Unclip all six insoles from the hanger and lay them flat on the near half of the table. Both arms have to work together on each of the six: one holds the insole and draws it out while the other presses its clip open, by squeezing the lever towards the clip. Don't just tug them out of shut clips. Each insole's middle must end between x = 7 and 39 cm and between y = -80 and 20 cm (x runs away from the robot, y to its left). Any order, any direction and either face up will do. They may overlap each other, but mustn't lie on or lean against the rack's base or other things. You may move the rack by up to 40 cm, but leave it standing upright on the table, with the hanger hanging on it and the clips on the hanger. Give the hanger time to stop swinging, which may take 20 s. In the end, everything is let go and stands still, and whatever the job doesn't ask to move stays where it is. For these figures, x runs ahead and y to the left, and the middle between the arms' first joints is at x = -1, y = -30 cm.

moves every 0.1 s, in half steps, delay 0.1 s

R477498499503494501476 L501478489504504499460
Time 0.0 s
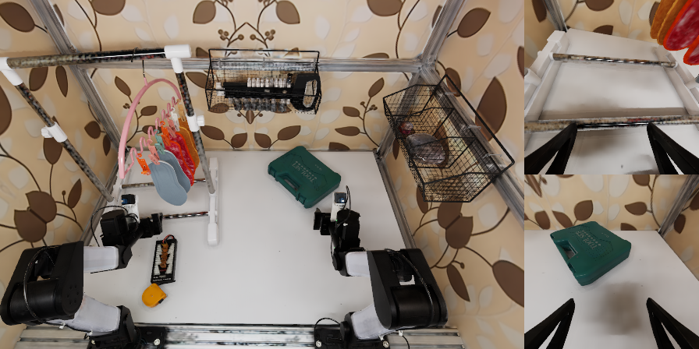C550 R558700376504542591600497497094 L401705374504555584599489503094

R456494500505488503476 L499458477506508500460
R430490500508480504487 L503432465512514498465
R418486500510478505500 L501416460514518498484
R420486499513478506500 L507426458509522497492
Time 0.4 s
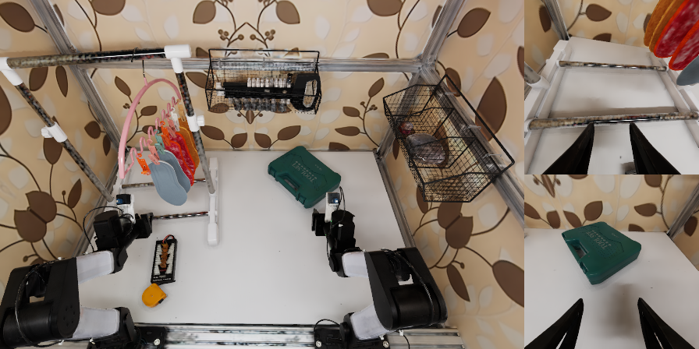C550 R551700376497541591600497504070 L400698371505550586599489500044

R418482500513478506500 L513434456507526496500
R418480502515476508500 L517436456505528496500
R412476502515476508500 L518424460509528495500
R438478504515484508500 L517436475508524497500
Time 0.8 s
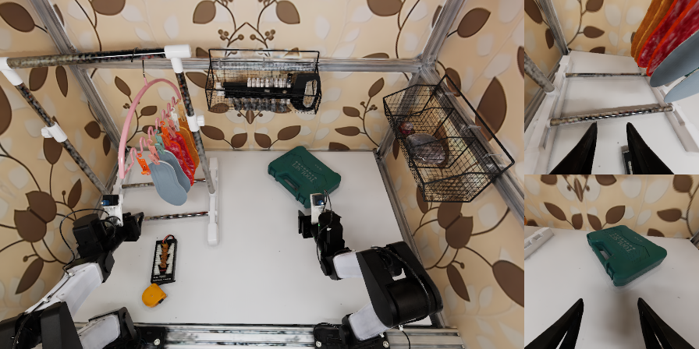C550 R538700375485538591599498517070 L400687364513545588599488492040

R435474507515482508500 L520428483511526496500
R431468508518482509500 L521424487511530496500
R412466508518476509500 L519404487518532496500
R432462512518482509500 L518416492518526498500
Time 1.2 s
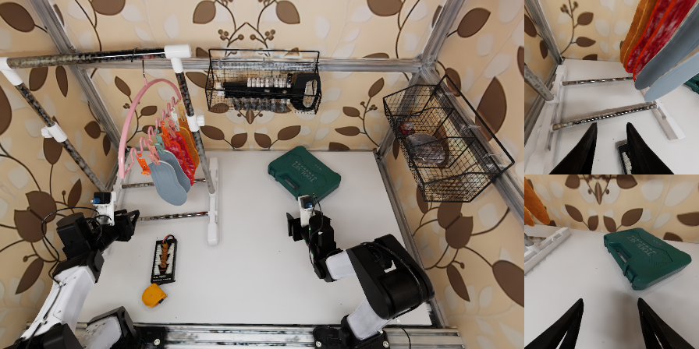C550 R527700374475536590596499527070 L400677362522541589597486482040

R431458514518482511500 L525414494518528498500
R424458512518480511500 L526414496518532496500
R406460510518476511500 L523396501522534497500
R400460510518474511500 L523390507526534496500
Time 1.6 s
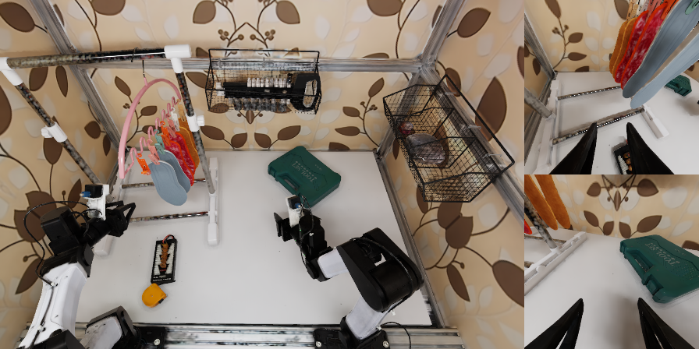C550 R516698375464531588593500538070 L402666362532533589595487470040

R400460510520474510500 L528396508524536496500
R402460509520474510500 L528400510523536494500
R402462509518474511500 L525398511524536496500
R402460509518472511500 L525396513526536496500
